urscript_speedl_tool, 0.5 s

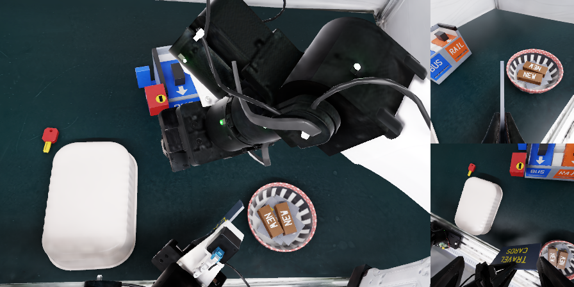R 14 414 207, -36 90 25, 88 24 40, 80. L 49 574 111, 52 44 73, 74 18 -64, 4. Camera 714, 8 90 44, 100 -9 0

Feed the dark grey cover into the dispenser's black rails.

speedl(in_tool([0.000, 0.000, 0.000, 0.00, 0.00, 0.00]), a=5) # right
rq_move(25) # right
speedl(in_tool([0.017, 0.003, 0.032, 0.11, 0.04, 0.28]), a=5) # left
rq_move(255) # left
